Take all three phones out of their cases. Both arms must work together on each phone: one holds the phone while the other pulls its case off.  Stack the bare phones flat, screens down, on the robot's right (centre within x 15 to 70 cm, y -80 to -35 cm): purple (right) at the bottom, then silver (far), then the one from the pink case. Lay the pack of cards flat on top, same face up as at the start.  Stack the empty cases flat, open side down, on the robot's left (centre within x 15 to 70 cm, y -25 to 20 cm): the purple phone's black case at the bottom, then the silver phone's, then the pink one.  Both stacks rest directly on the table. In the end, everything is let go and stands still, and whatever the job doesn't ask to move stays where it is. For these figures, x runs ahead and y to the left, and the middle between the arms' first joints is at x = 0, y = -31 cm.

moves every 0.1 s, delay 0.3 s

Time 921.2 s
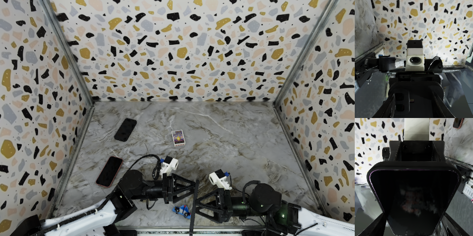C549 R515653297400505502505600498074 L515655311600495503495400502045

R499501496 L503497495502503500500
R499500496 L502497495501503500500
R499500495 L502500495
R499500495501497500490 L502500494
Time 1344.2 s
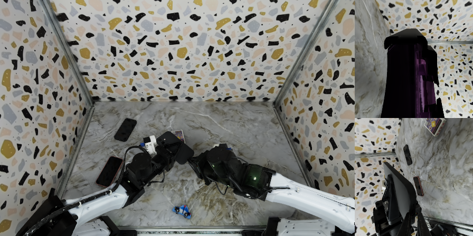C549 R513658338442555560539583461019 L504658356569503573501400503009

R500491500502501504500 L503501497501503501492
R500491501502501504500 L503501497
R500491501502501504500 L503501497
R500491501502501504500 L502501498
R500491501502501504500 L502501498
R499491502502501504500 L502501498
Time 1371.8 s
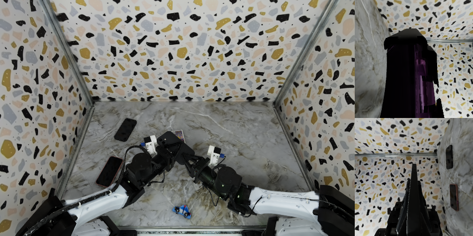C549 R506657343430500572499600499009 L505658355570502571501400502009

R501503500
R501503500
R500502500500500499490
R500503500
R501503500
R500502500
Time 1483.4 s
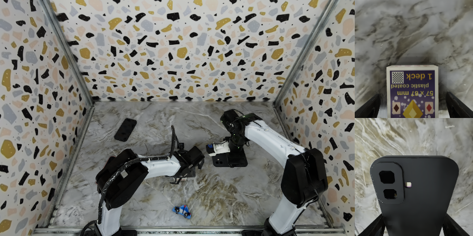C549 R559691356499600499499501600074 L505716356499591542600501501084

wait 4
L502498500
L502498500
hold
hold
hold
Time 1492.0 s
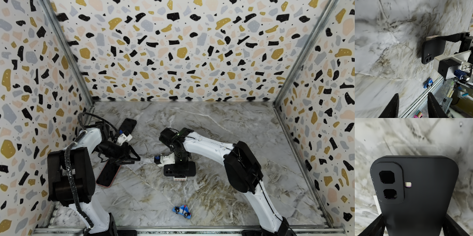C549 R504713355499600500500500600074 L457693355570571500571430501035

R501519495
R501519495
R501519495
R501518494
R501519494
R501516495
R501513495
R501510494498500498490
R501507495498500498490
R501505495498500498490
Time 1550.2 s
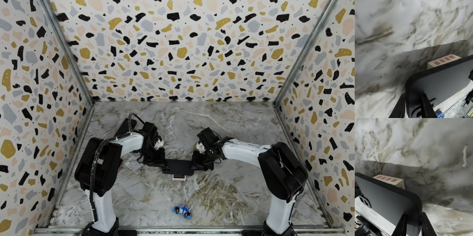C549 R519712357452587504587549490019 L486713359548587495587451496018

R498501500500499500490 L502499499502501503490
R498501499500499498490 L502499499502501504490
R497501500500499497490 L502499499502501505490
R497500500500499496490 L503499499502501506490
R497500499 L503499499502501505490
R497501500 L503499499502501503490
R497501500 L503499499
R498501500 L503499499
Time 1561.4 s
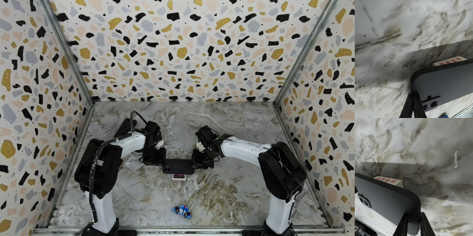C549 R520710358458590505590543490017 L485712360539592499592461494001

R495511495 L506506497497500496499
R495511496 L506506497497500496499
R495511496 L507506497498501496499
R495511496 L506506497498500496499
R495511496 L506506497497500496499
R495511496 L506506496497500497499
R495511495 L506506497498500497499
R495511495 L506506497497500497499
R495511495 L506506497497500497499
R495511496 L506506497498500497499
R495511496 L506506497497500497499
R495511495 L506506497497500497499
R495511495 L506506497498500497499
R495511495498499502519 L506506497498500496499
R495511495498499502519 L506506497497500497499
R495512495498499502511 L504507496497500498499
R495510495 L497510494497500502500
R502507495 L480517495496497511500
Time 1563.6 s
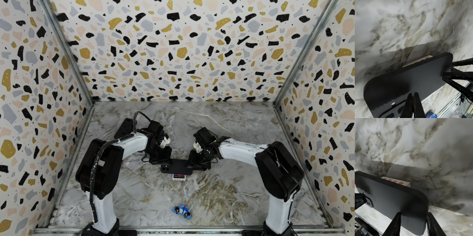C549 R516712358453588505588548492034 L494709360554584497584446489000

R507504496498501496500 L483511499501499512500
R506502498499501497500 L485510500502499511500
R506502499499501497500 L485509499501499510500
R506502499499501497500 L486509499501499510500
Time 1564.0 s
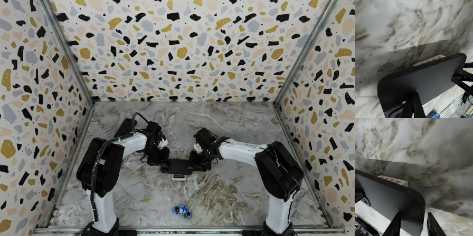C549 R516712357453588504588547492035 L491711359551586495586449493000

R505502499499501497500 L486509499501499509500
R505502499 L486508500501499509500
R504501499 L487508500501499509500
R504501499 L487508499501499508500
R503501499 L487508500501499508500
R502501500 L487508499500499508500
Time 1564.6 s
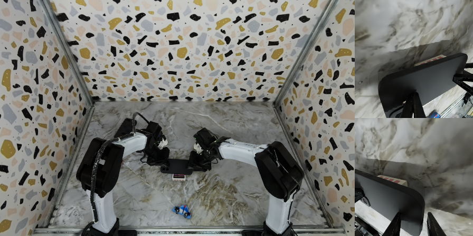C549 R516712357453588503588547491035 L491711359550587495586450493000

L487509500500499508500
L487509500500499508500
L488509500500499508500
L488508500500499508500
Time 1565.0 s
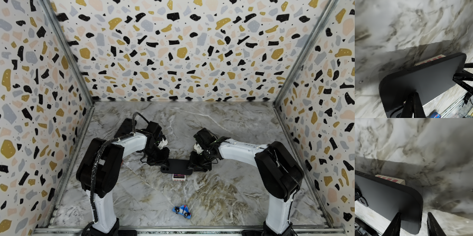C549 R517713357455589503589546491035 L491711359549587496587450493000

L488508500500499508500
L488508500500499508500
R501497501 L488505499500499508500
R501494501 L488501500500499508500
R502491501 L488498500500499508500
R503488501 L489494500500499507500
R507481501 L491486500500499506500
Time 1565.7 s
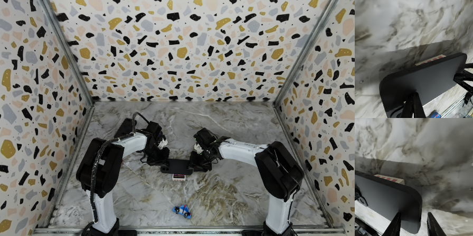C549 R517713356455589503589545491035 L491711359549587496587451493000

R510473502 L493477500500499504500
R511465503503499503500 L496469500
R508459505505498505500 L501461502
R498461508507497507500 L507462507504500495500
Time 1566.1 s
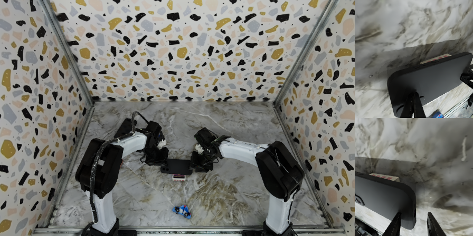C549 R520713355459591500590541488035 L488711359543590496590457494000

R491467509508496508500 L512466512506500493500
R488475510508496508500 L513472514507500492500
R487479510508497509500 L514475515507500491500
R486479511508497509500 L516475516508501490500
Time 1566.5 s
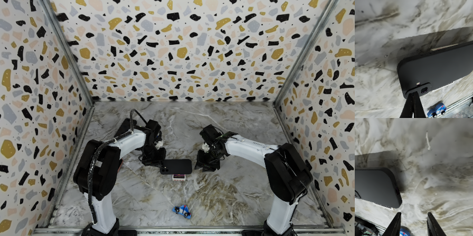C549 R526708354463593498592537485035 L484708356535593491593464496000

R486479512508497509500 L516475517508501490500
R486480511508497509500 L516477515507501490500
R487484510506498508500 L512484510505500492500
R491490506504499506500 L508493505502500495500
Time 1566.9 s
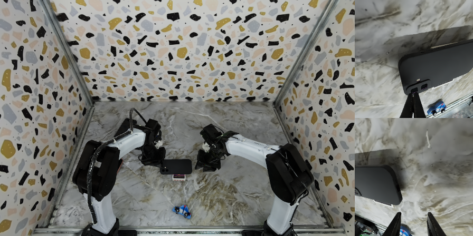C549 R527707354463593498592537486035 L484706356535593492593464496000

R495496503501499503500 L504498502
R498500500 L502500502
L501501502
L500501502
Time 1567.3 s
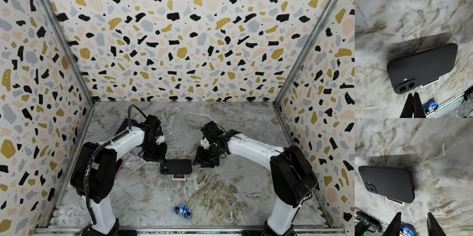C549 R524702356457590503590544491035 L487701358541591496591458494000

hold
hold
hold
hold
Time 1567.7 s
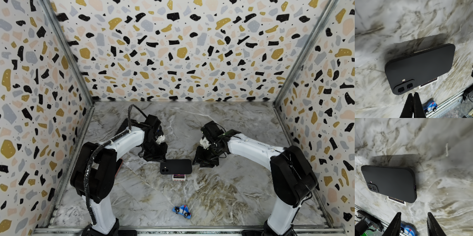C549 R523702356456590503589545491035 L487701359542590496590457494000

hold
L500502500
L500502500
R503493494500500507500 L500502500
R505485488500499515500 L500502500
R507479482501499522500 L499502500
R506474478502498526500 L499502499
R501473478502496528500 L499502499
R499474478502495529500 L499502499
R499474478502495529500 L499502499
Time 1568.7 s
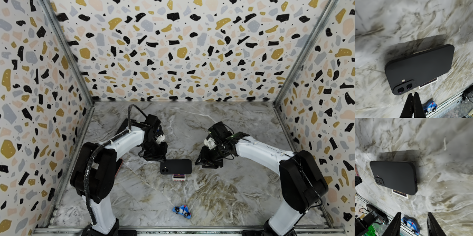C549 R526697354445583504583555490035 L488701359543590496590457494000

R500473477502495530500 L499502499
R500471477502494530500 L499502499
R499470477502494530500 L500502499
R500470477502495530500 L500502499
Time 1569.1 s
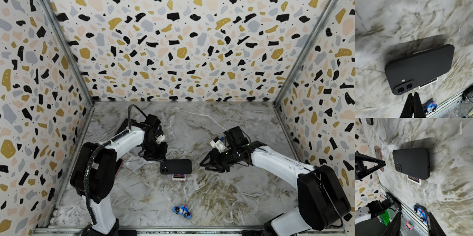C549 R529690348425566505565575491035 L487701359543590496590457494000

R501470476502495531500 L500502499
R502469476502495531500
R502467477502494531500
R503465477503494530500
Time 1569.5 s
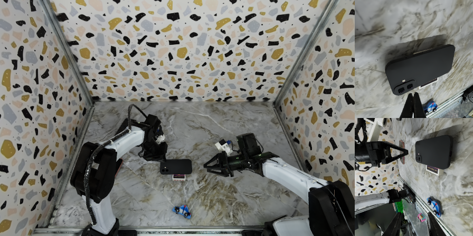C549 R531682342410543505543590494035 L487701359542591496590458494000

R505463478504494530500
R503469483505494522500
R502475488505495515500
R502483490504496510500
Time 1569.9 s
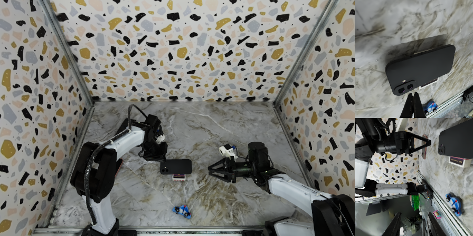C549 R532676337401516505516599493035 L487701359542591496590458494000

R501489492504498506500
R501495494502499503500
R501501495
R501505495
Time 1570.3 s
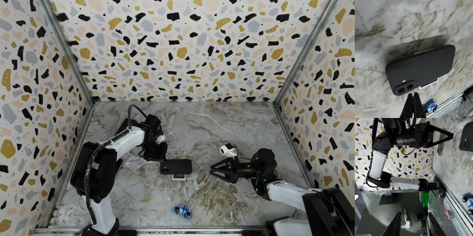C549 R533669335400501501501600497035 L487701359542591497590458494000

R501506496
R501506497
R500503499
R500502501
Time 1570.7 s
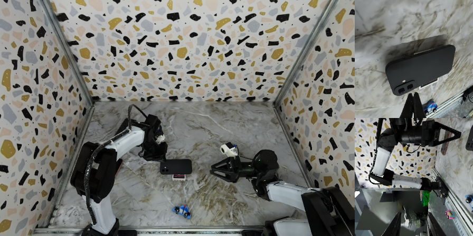C549 R533667333400499500499600499035 L487701359542591497590458494000

hold
hold
hold
hold
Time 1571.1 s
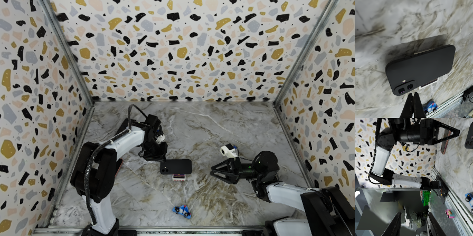C549 R533668333400499500499600498035 L487701359542591497590458494000

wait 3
L502501500502508501540
L504501499504515503540
L505501499505521504540
L507497500507525505540
L508493502509527505540
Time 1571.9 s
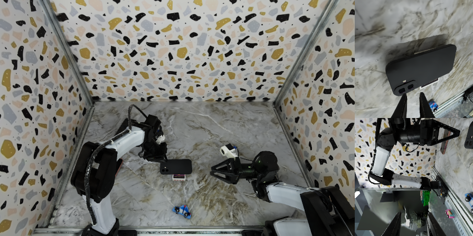C549 R533668333400499500499600498035 L487702359541591495591458492026

L506493502509527505526
L505495501508527505510
L504496500507528506500
L505496500507528506500
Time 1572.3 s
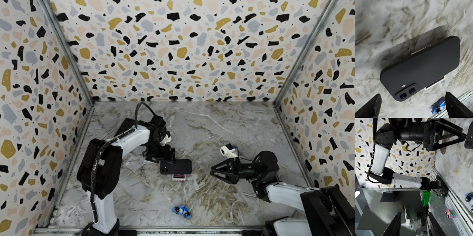C549 R533668333400499500499600498035 L490704359536593492588463471085

L505495500507528506500
L505495500507528505500
L504495500507528506500
L504495500507528506500
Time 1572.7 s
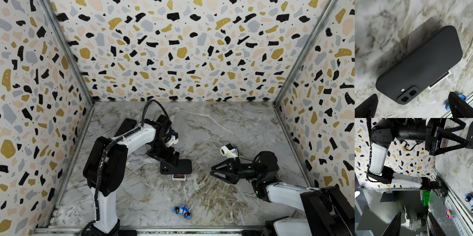C549 R533668333400499500499600498035 L492704358529595489579470447091

L504495500507528506500
L504495500507527506500
L504495501507527506500
L504495501507527506500
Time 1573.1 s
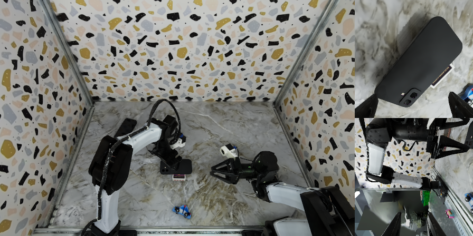C549 R533668333400499500499600498035 L494705358521597489564478427091

L505495501507528506500
L504495501507528506500
L505495502507528506500
L504495502507527506500
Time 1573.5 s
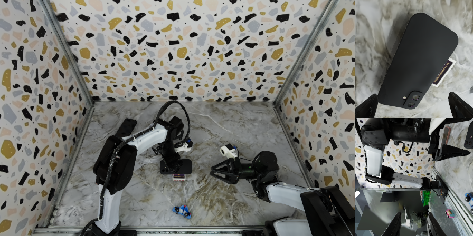C549 R533668333400499500499600498035 L495706357513599491545486412091

L505495503507527506500
L505495503507527506500
L505495503507527506500
L503494503505520504500
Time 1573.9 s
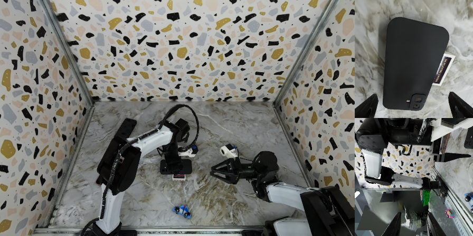C549 R533668333400499500499600498035 L497706356506600494521493402091

L502493504504513502500
L501493505503507501500
L502493505502504501500
L502493505502503500500
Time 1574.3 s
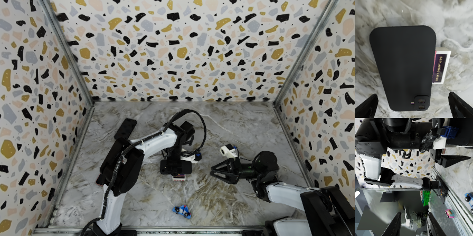C549 R533668333400499500499600498035 L498707356500600498499498400091

L502493505
L501494503
L500496501
L500498499
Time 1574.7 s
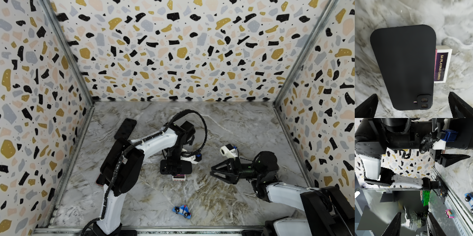C549 R533668333400499500499600498035 L499706357499600500495500400091

hold
hold
hold
hold
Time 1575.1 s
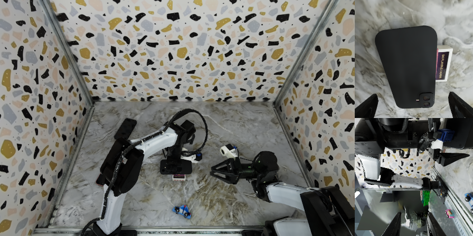C549 R533668333400499500499600498035 L499705357500600501494501400091

L498502501500497499500
L497506502499495499500
L495510503499492498500
L495513503498491498500
L495513502498492498500
L496514499498494498500
L498516497497496499500
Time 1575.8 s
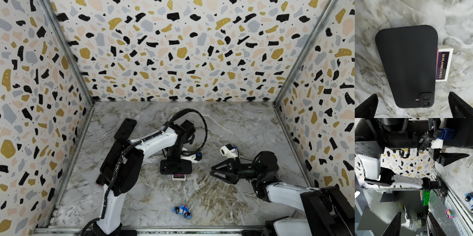C549 R533668333400499500499600498035 L498706358500600501496501400091

L499517496497496499500
L499517497498497499500
L499518497498497499500
L499519497497497499500
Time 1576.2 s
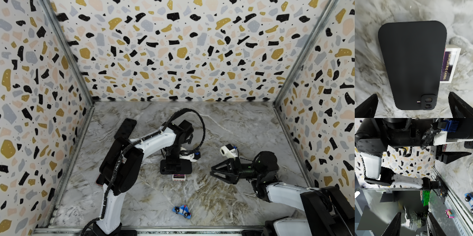C549 R533668333400499500499600498035 L497707358500600501499501400091

L499516497498497499500
L499513497498498499500
L499511497498498499500
L499509497498498499500
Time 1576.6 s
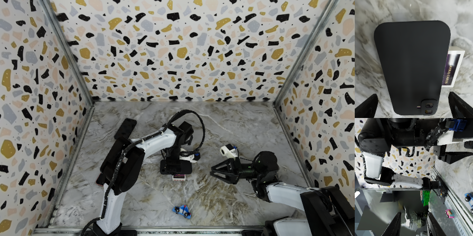C549 R533668333400499500499600498035 L498710358500600501500501400091

L498509497498498499500
L498509496497498499500
L498508497498498499500
L499505498
